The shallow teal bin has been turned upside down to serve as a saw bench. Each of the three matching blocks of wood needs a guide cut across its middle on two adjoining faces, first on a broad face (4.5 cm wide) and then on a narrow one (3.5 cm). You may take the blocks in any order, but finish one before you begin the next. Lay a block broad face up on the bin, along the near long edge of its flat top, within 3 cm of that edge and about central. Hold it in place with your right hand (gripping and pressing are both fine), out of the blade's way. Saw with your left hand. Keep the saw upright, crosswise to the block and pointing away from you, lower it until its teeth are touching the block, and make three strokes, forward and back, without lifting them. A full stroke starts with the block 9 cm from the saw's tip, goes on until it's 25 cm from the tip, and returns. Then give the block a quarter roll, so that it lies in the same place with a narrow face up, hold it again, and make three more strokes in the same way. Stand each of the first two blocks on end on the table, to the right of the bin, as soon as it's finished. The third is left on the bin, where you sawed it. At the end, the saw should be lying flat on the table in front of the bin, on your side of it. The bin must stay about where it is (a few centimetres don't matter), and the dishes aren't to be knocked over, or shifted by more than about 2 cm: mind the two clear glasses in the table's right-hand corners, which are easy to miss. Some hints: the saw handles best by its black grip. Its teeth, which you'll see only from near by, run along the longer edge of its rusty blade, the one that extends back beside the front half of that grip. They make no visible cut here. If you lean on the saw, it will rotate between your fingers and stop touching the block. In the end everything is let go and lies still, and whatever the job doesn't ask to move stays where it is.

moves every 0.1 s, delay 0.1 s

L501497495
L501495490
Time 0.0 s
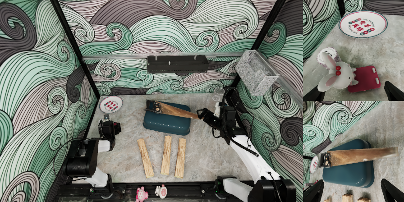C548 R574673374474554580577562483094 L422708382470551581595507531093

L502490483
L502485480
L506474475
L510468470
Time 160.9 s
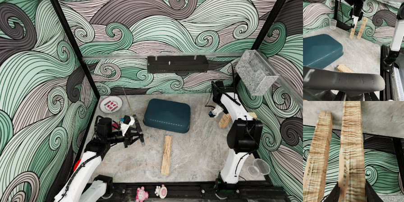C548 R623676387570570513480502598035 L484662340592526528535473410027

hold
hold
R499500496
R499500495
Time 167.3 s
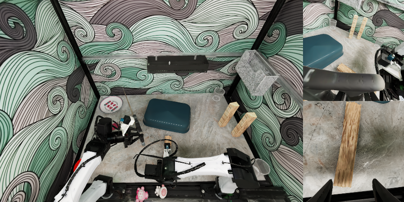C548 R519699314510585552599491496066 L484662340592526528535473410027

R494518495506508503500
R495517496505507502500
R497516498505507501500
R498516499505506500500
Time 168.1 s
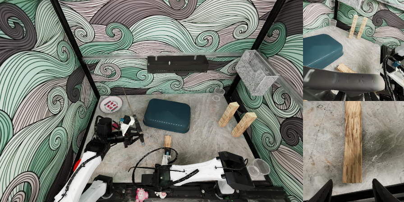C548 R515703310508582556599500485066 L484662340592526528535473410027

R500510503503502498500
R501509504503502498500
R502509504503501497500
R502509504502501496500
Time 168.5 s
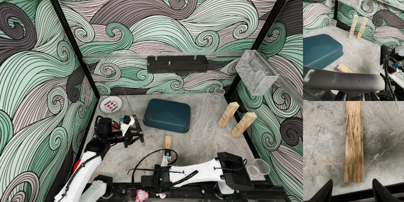C548 R514704309508582557599502483066 L484662340592526528535473410027

R502508503502501497500
R502506502
R502502502
R502501501
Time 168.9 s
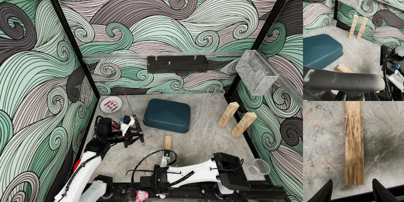C548 R514706310510581558598501483066 L484662340592526528535473410027

R502501501
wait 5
R501512503500500499507
R502521507500500499507
R502526508
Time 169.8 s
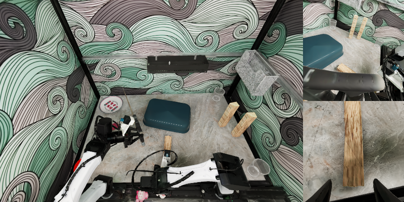C548 R515707310510580559598500482070 L484662340592526528535473410027

R499518508
R495513507
R494511506500498502500
R496513507
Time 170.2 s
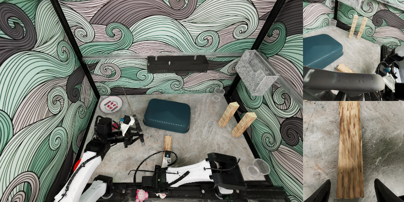C548 R516714312512580558598499482072 L484662340592526528535473410027

R498512507
R497510506
R497509505
R497509505
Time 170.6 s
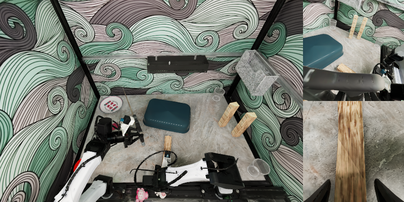C548 R516717313511580558598499482072 L484662340592526528535473410027

R498509506
R498506505
R498503504
R498501503
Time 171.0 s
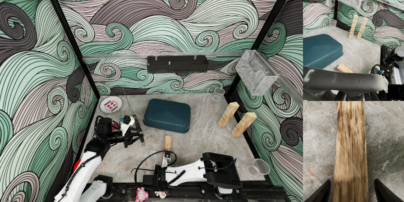C548 R516720314511580558598499482072 L484662340592526528535473410027

R498500502
R499500502
R499500502
R499500502
hold
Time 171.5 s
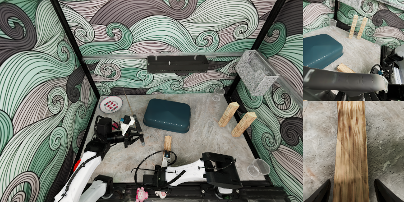C548 R516720314511580558599499483072 L484662340592526528535473410027

hold
hold
hold
R499500500500500501460
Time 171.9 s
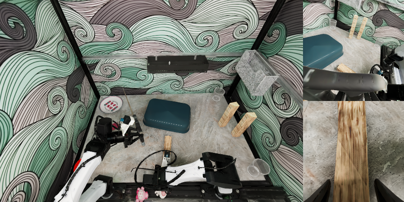C548 R516720315511580558599499483072 L484662340592526528535473410027

R499500500500500501460
R500500500500500501460
R501500500500500500460
R501500500499500500460
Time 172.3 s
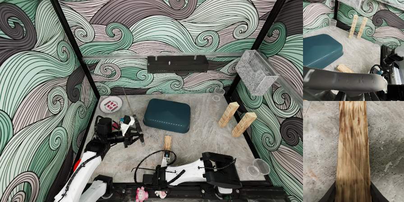C548 R516720315510580559599500483045 L484662340592526528535473410027

R502500500499500499460
R501481500
R501462500
R500444500
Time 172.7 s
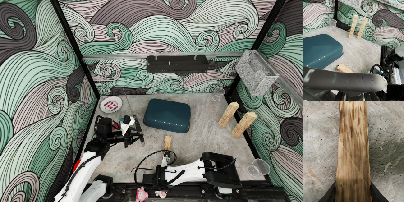C548 R516720315511580558599498483045 L484662340592526528535473410027

R497430500
R499445499
R504466499
R507485499
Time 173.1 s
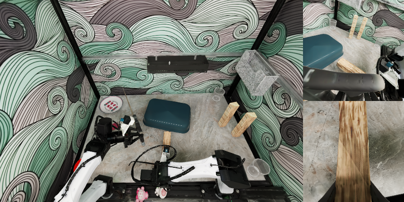C548 R514705315509581558599501483045 L484662340592526528535473410027

R504489499
R500490500
R499490500
R497490500501500503490
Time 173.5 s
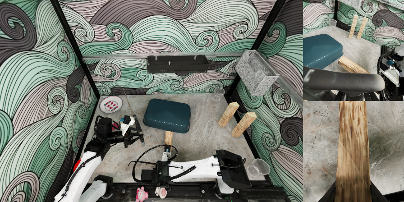C548 R516704315512581558599497483045 L484662340592526528535473410027

R497491500501500503490
R497492500501500503490
R498495500
R499498500
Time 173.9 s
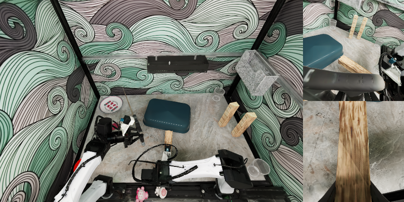C548 R516702315511581558599499483045 L484662340592526528535473410027

hold
hold
R500491509499492501490
R501481517498485501490
R502477522497478501490
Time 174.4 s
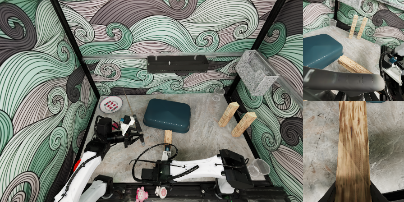C548 R516699316507581558599500488045 L484662340592526528535473410027

R501480522496474499490
R498487519496470497490
R494491518495468496490
R492491520495467498490
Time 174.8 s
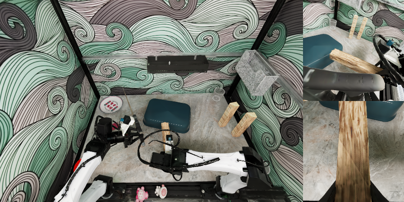C548 R519690324497582557600499506045 L484662340592526528535473410027

R490489522496466500490
R490487526497465503490
R489486529498465504490
R488485533499464506490
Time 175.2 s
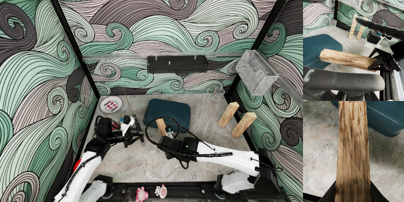C548 R524685334486586549594496534045 L484662340592526528535473410027

R486485536500463507490
R480486525501470509490
R477482528503470512490
R475478533505469514490
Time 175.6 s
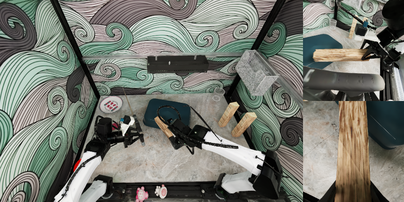C548 R530685342480589540584495554045 L484662340592526528535473410027

R474477533505472515490
R478479540507473514490
R478483542507470514490
R477484538506472514490
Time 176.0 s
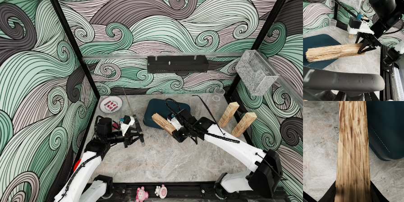C548 R532683350471589535575498566045 L484662340592526528535473410027

R481485542507472514490
R482484543508470515490
R481485538508471515490
R485489540508471515490
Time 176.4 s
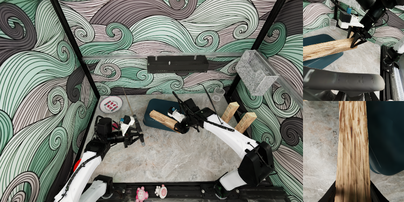C548 R535682363463588530562499578045 L484662340592526528535473410027

R486492538508470515490
R485492536507471516490
R489496538508473516490
R490498537508474517490
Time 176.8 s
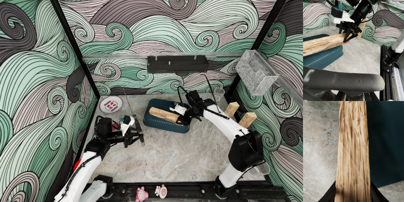C548 R539683376455586524545498589045 L484662340592526528535473410027

R488499533508476517490
R489505529507480517490
R488507522506483516490
R486507519505485516490
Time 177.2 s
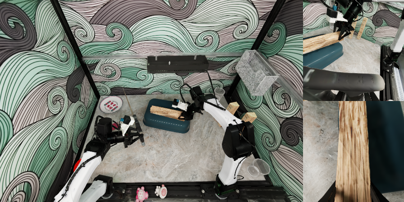C548 R543688385450584520533498595045 L484662340592526528535473410027

R484502517505488515490
R483501513505491515490
R482500510504493515490
R482501508503494515490
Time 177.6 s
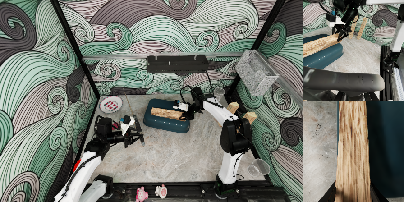C548 R544692387449584518529497596045 L484662340592526528535473410027

R483505507502495515490
R484508505501495514490
R484510504500495514490
R484509504500495514490
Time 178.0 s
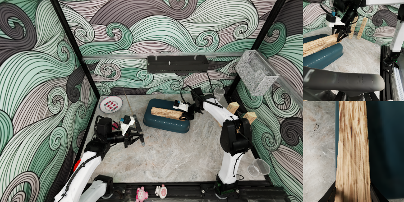C548 R545693388449584518529497596045 L484662340592526528535473410027

R484508505501496514490
R483506504501495514490
R483503504501495514490
R482500505502495514490
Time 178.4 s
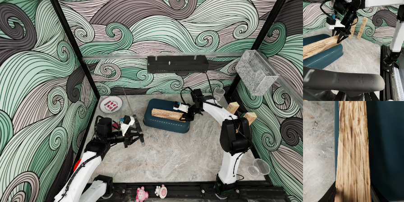C548 R545695387449584518529497596045 L484662340592526528535473410027

R482500505502495514490
R483500505501495514490
R483500504501495514490
R483499503501495514490
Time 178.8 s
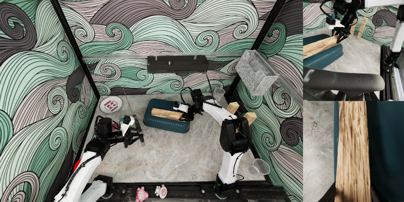C548 R545696388447583518529497596045 L484662340592526528535473410027

R484496501501496512490
R486492500501496511490
R488490499501497509490
R491492498500497507490
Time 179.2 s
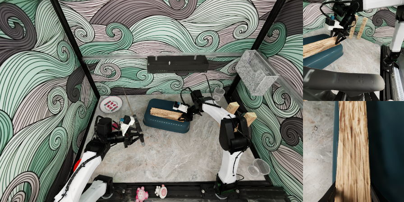C548 R543697389442580518527498596045 L484662340592526528535473410027

R494495497499498504490
R497497497
R499499498
hold
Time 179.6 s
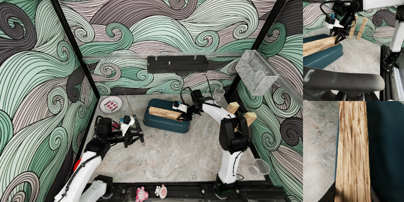C548 R541696389438576517525499597045 L484662340592526528535473410027

hold
hold
R501506499499500498490
R502513499499500497490
R502519500499500495490 L508501488502508501490
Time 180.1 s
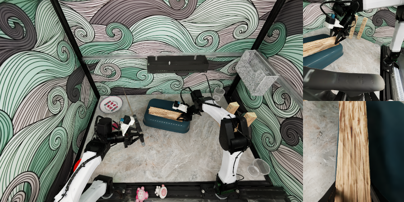C548 R541696389438576517525500597045 L484662340592526528535473410027

R502523500499500494490 L517502476504516501490
R503520500499500494490 L523504466505523501490
R504515501500501495490 L527504459505528501490
R504510502501501495490 L526504458505529501490
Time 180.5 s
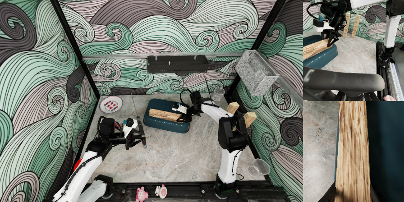C548 R541700388439578514525502597045 L489663334595526517523477405027

R504507502502501496490 L525502458505528502490
R504507502502501496490 L523499459505527501490
R503507501502501496490 L520497461503524500490
R503505501501501496490 L516498466502521500490
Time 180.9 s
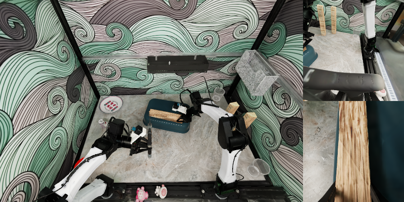C548 R541701388439578515525501597045 L497666322595529492497481402027

R502502501501500497490 L509501471497515500490
L504503475494511501490
L501503478492508501490
L500505480492507501490
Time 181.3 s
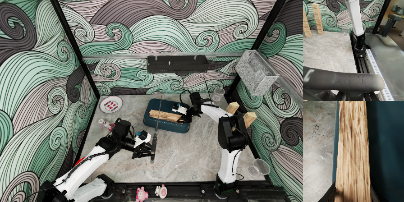C548 R542702388441579515525501597045 L500667316593529480484482403027

L500505480491506501490
L499507480491506501490
L499508479490505502490
L498509479489505502490
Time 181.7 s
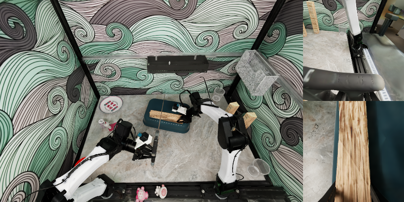C548 R542702388442580515525500597045 L501668313592530476481479404027

L498507481490505501490
L498505484492504501490
L497503486493504500490
L498502487494504500490
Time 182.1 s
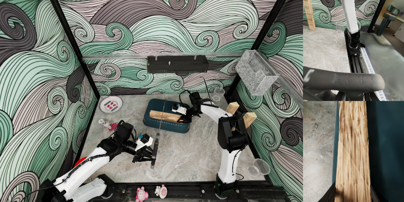C548 R542702388442580515525500597045 L501669311592530474481476405027

L497502488494504500490
L497502488494504500490
L497502488494504500490
L497502489495503500490
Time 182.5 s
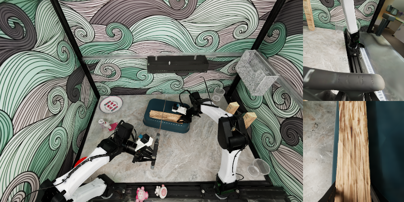C548 R542702388442580515524499597045 L501669311592529473480475405027

L498503491495502501490
L499502494497501501490
L499501497
hold
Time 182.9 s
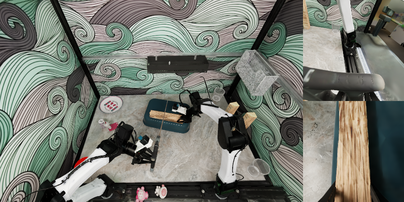C548 R542702389442580515524499597045 L501669308591529470478472407027

hold
hold
hold
L503515500499500500490
R500500500 L505530500
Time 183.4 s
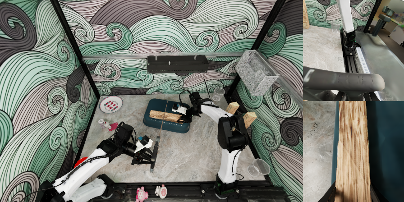C548 R542702389442580515524499597045 L500670308591529469478471407027

L503532497494499503490
L501524496491499505490
L503511510492499504490
L505510520492499505490
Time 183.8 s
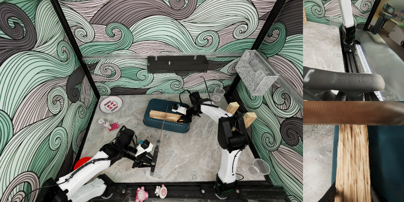C548 R542702389442580515525499597045 L501677306590528468477470408027

L511510546491499505490
L515507568490498506490
R499500498 L518508588490496507490
R499500497 L518511596491496509490
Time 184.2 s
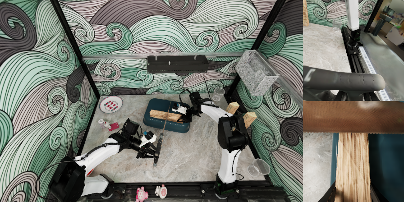C548 R542702389443580516525498597045 L506677321590527465474467409027

R499500496 L515512585493496508490
R498500496 L512512575494497508490
R498500496 L503512543494497508490
R498500495 L499512523495497508490
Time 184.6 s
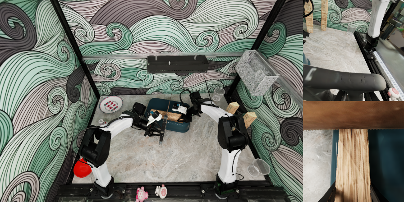C548 R543702390443580517526498596045 L514677349590526466476466409027

R498500495 L489513486495496507490
R498500496 L485511463494496507490
R498500496 L477510432493496507490
L473505412489496508490
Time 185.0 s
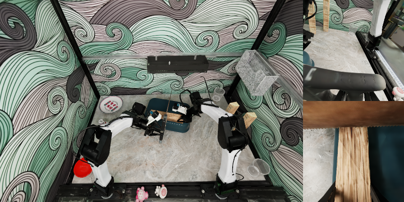C548 R542702389442580515525500597045 L511679343591527469478469408027

L475505405489497508490
L477505408489498507490
R501500502 L483506433492498506490
R501500502 L487507454494497505490
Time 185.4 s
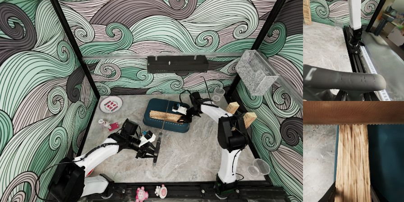C548 R542702388441580514524501597045 L503678314590527466476466409027

R501500502 L497508491495497505490
R501500502 L504509517497497505490
R501500502 L512509550497497505490
L517506573495496506490
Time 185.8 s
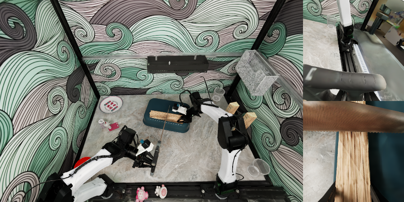C548 R542702389442580515524500597045 L502678309589527463473465410027

L520506593495495507490
L519508598495496507490
L516510588495497507490
L512510574496498506490
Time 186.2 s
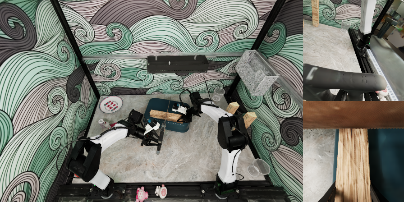C548 R542702389442580516526499597045 L512678342590527466477464410027

R500500498 L505510543496498506490
R500500496 L499510521496497507490
R500500497 L490510486496497506490
R500500497 L485509463495497506490
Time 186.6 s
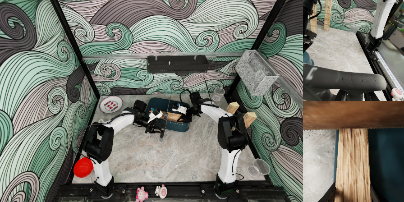C548 R542702390442580517526499597045 L514678352590527467477466409027

R500500497 L478508432494496506490
R500500497 L474503410490496507490
R500500498 L475503404490497507490
L478503409491498506490
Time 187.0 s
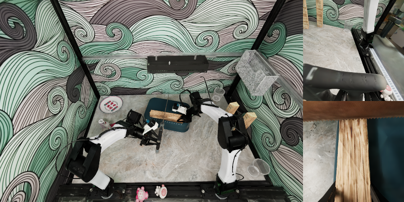C548 R542702389442580516525499597045 L507679330591528469478467408027

L483505434493498505490
L488505456496498504490
L498506493498497504490
L505508518499497504490
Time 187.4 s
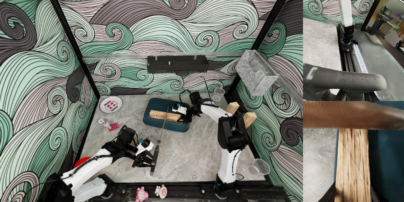C548 R542702389442580516524499597045 L500678306589527464475463410027

L513508551499497505490
L518506575497497505490
L520504595497496505490
L519507598496496506490
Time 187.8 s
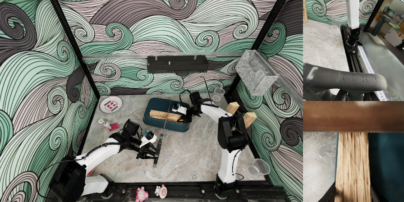C548 R542702389442580515525500597045 L506678320589527464475463410027

L516507585496497506490
L513509574497498506490
L505509544497498506490
L500510523497497506490
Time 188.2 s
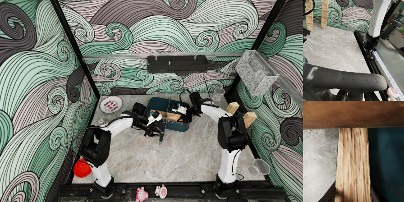C548 R542702389442580516526499597045 L514678349590527467477464409027

L490509486496497506490
L485508463495497505490
L478506431494497506490
L474502410491496507490
